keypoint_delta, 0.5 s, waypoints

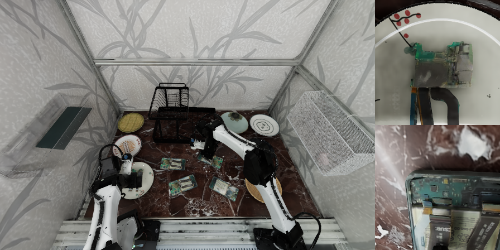R 116 766 391, -4 99 -13, 44 13 89, 0. L -278 723 257, -2 90 43, 100 1 3, 94. Camera 795, 0 77 64, 100 0 0

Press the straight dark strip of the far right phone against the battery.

R501514498498500502498500502 L501529524507500499498502499
